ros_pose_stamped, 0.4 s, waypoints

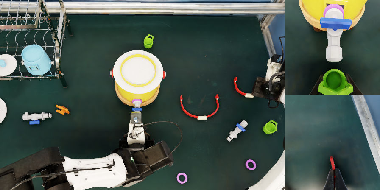R 428 -483 15, 52 -13 -84, -24 -97 0, 5. L 252 -29 33, 74 -7 -67, -4 -100 6, 35. Camera -4 4 866, 43 -6 -90, -3 -100 5
right_pose: {position: {x: 0.4280, y: -0.4831, z: 0.0146}, orientation: {x: 0.952, y: -0.119, z: 0.278, w: 0.033}}
right_gripper: {position: 0.0048}
left_pose: {position: {x: 0.2524, y: -0.0286, z: 0.0329}, orientation: {x: 0.913, y: -0.007, z: 0.407, w: 0.034}}
left_gripper: {position: 0.0352}

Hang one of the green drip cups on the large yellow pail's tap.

right_pose: {position: {x: 0.4242, y: -0.4802, z: 0.0078}, orientation: {x: 0.955, y: -0.119, z: 0.269, w: 0.030}}
right_gripper: {position: 0.0000}
left_pose: {position: {x: 0.2683, y: -0.0279, z: 0.0330}, orientation: {x: 0.908, y: -0.008, z: 0.418, w: 0.017}}
left_gripper: {position: 0.0195}
